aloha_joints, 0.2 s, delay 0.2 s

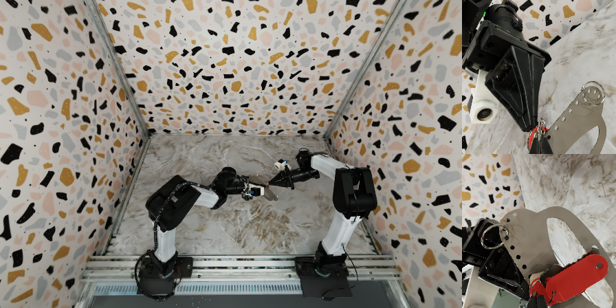R joints 3 110 73 -65 -70 1, 306 -127 144, -12 93 -34, -17 -36 -92, 2. L joints -41 108 47 48 39 49, 286 -86 146, 15 -97 -17, -77 -1 -64, 2. Camera -144 77 874, 64 -3 -76, -1 -100 3
[-0.724, 1.886, 0.821, 0.840, 0.685, 0.850, 0.02, 0.058, 1.912, 1.279, -1.128, -1.220, 0.014, 0.02]

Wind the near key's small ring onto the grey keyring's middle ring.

[-0.725, 1.886, 0.826, 0.836, 0.686, 0.858, 0.00, 0.054, 1.917, 1.304, -1.210, -1.204, -0.035, 0.00]
